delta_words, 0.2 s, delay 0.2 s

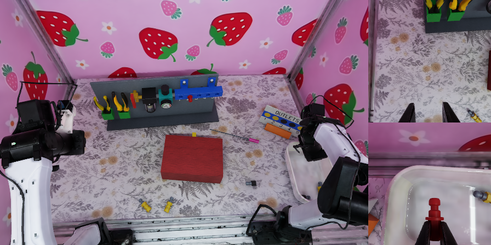R 495 773 366, 49 87 3, 5 1 -100, 14. L -319 611 325, -3 87 49, 100 1 4, 30. Camera 874, 1 84 55, 100 -1 0

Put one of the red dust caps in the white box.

R right 1 down 35 near 2 tipaway 0 close 7 L right 0 open 1
